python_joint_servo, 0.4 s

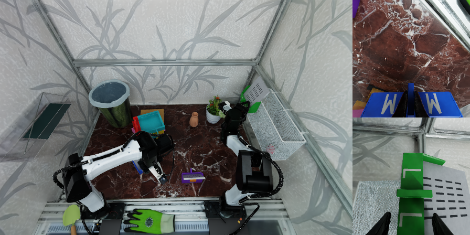R joints -4 92 53 43 42 -95, 444 -448 302, 69 -72 5, 0 7 100, 54. L joints -57 97 84 -79 -4 83, 170 65 156, 5 8 -100, -63 77 3, 8. Camera -116 -58 893, 64 -1 -77, -1 -100 0
right.servo_j([-0.064, 1.598, 0.917, 0.750, 0.742, -1.666])
right.gripper.move(0.054)
left.servo_j([-0.998, 1.685, 1.461, -1.379, -0.072, 1.457])
left.gripper.move(0.008)

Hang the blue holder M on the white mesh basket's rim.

left.servo_j([-0.961, 1.569, 1.454, -1.432, -0.092, 1.824])
left.gripper.move(0.000)
